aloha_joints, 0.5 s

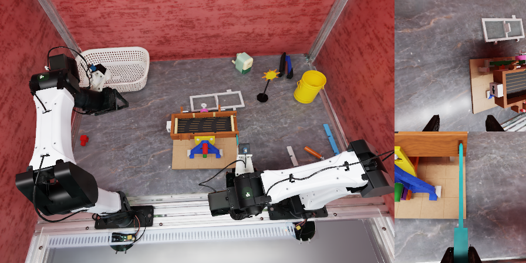R joints 94 81 59 -77 43 99, 103 -99 142, 69 -8 -72, -5 -100 6, 11. L joints 13 83 87 -76 31 10, 309 283 242, 37 -44 -82, -12 -89 43, 45. Camera -133 34 831, 49 0 -87, -5 -100 -2
[0.228, 1.453, 1.519, -1.323, 0.545, 0.169, 0.51, 1.644, 1.409, 1.027, -1.340, 0.757, 1.735, 0.13]

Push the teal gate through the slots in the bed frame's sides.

[0.228, 1.453, 1.519, -1.323, 0.545, 0.169, 0.51, 1.578, 1.383, 1.002, -1.270, 0.773, 1.647, 0.00]
